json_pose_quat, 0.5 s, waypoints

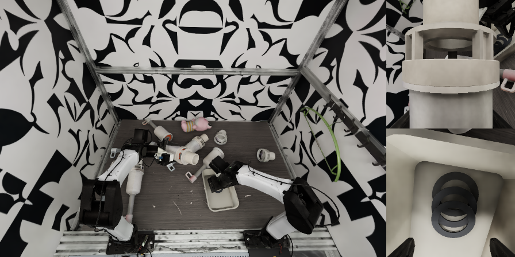R 240 -112 57, 18 5 -98, 28 -96 0, 79. L 348 116 203, 15 -92 -36, -70 15 -69, 72. Camera -91 66 900, 65 -5 -76, -3 -100 4
{"right": {"position": [0.240, -0.112, 0.057], "rotation": [0.014, -0.985, -0.141, -0.094], "gripper": 0.079}, "left": {"position": [0.348, 0.116, 0.203], "rotation": [0.161, 0.357, -0.743, 0.543], "gripper": 0.072}}

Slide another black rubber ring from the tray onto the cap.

{"right": {"position": [0.240, -0.114, 0.019], "rotation": [0.014, -0.988, -0.124, -0.096], "gripper": 0.080}, "left": {"rotation": [0.160, 0.357, -0.743, 0.544], "gripper": 0.057}}
